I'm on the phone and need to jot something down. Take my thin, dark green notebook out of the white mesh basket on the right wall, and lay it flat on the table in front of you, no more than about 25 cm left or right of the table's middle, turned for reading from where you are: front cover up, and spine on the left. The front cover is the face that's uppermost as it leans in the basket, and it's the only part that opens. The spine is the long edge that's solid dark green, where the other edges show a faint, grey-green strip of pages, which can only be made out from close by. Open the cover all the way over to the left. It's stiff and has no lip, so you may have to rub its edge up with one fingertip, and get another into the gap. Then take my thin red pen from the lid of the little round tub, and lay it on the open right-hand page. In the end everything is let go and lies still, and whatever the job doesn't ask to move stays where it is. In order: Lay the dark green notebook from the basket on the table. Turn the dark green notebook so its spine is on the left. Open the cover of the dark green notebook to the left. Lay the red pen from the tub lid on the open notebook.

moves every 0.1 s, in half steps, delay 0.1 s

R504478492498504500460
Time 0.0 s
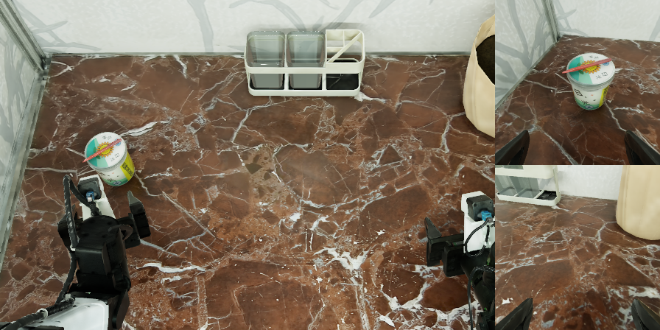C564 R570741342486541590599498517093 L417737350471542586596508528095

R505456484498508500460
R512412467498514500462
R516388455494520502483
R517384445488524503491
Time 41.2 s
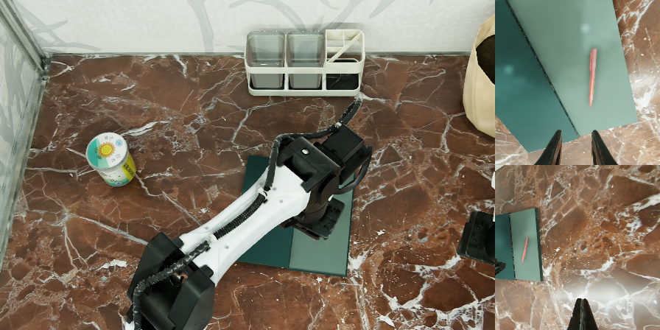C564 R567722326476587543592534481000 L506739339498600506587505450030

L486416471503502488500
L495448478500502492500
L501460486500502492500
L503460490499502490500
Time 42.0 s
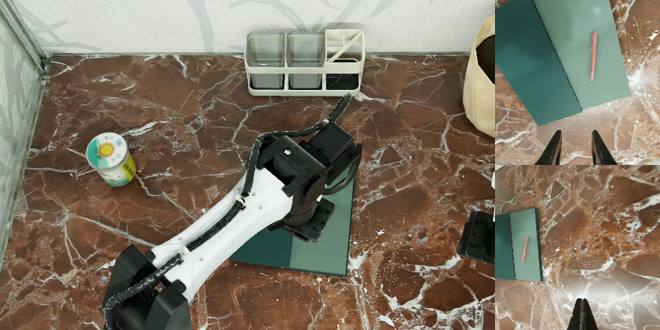C564 R567722326476587543592534481000 L502730335500600508587504450030

L504474498502502494500
L504486502
L504494504
L504498504
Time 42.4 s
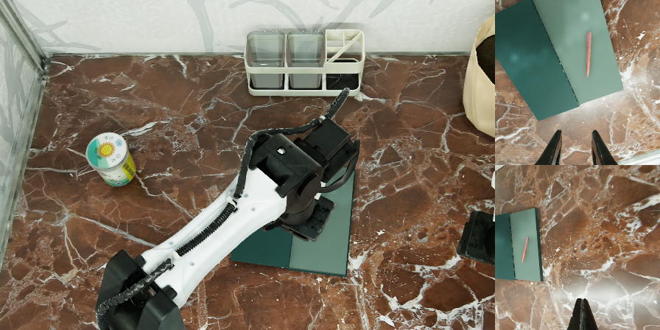C564 R567722326476587543592534481000 L502726334503600508587501450030

L502500504
hold
hold
hold
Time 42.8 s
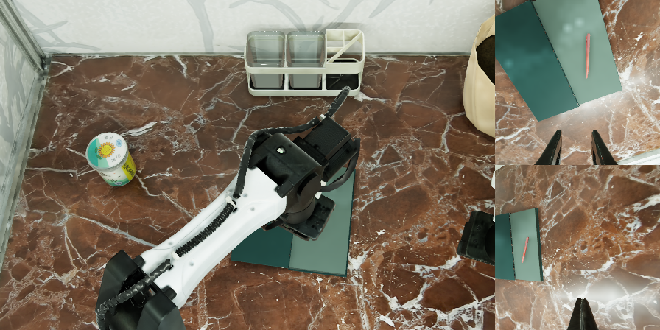C564 R567722326476587543592534481000 L503726334504600508586501450030

hold
hold
hold
hold
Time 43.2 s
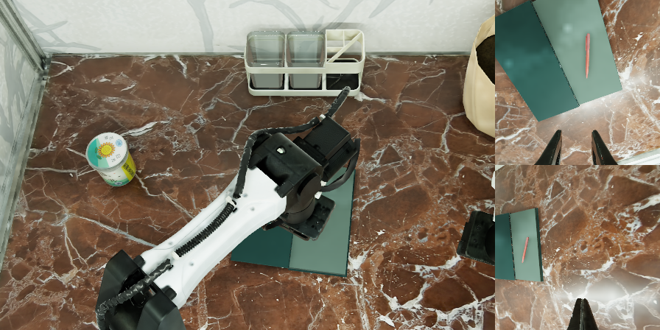C564 R567722326476587543592534481000 L503726334504600508586501449030

hold
hold
hold
hold
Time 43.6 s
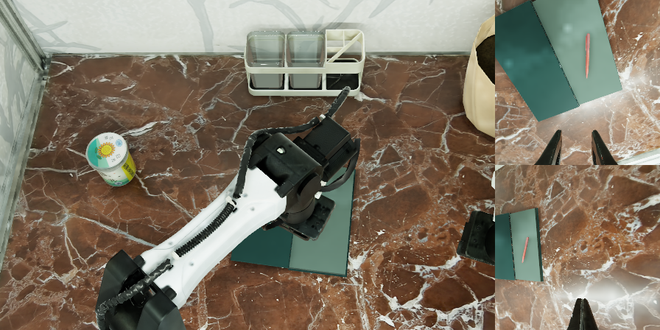C564 R567722326476587543592534481000 L503726334504600508586501449030

hold
hold
hold
hold
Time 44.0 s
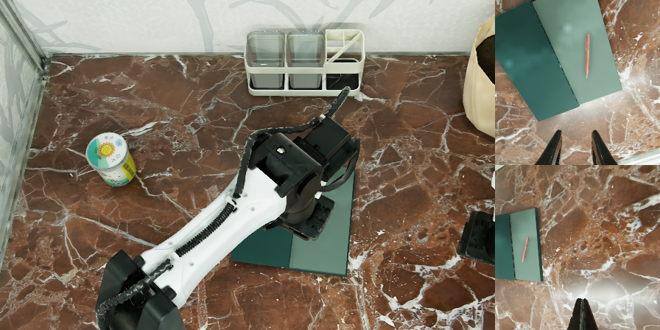C564 R567722326476587543592534481000 L503726334504600508586501449030

done
